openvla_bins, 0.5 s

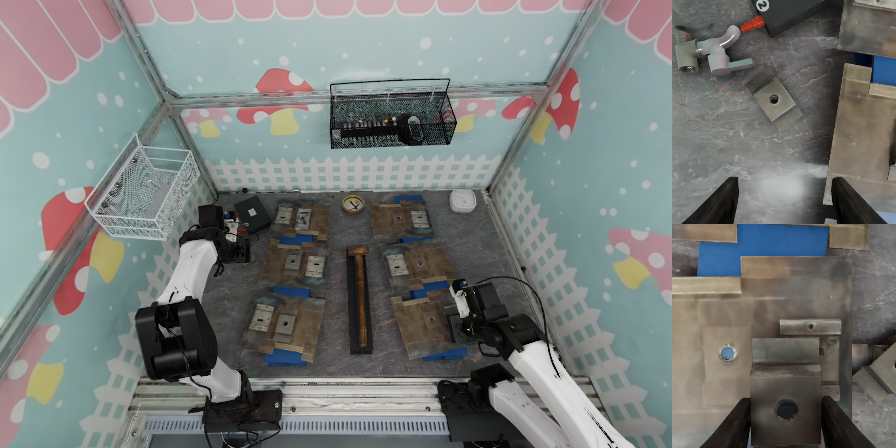R 333 272 804, -2 25 97, 99 -15 6, 47. L -301 94 901, 1 23 97, 100 -5 0, 67. Camera 906, -2 -61 -80

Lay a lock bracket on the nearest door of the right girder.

128 128 128 128 128 129 115 128 128 128 128 128 128 181
